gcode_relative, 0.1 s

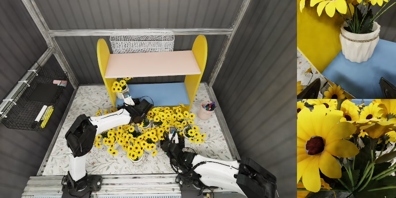R 230 -179 90, 89 4 -45, 6 -100 2, 90. L 413 89 181, 80 49 -33, 52 -86 -3, 91. Camera -123 -58 879, 63 0 -78, -1 -100 -2

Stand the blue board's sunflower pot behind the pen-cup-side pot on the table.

T1 G91 G1 X0.0 Y0.0 Z0.0 A0.0 B0.0 C0.0 S71.6
T2 G91 G1 X-0.3 Y-0.1 Z-0.3 A0.0 B0.0 C0.0 S91.8
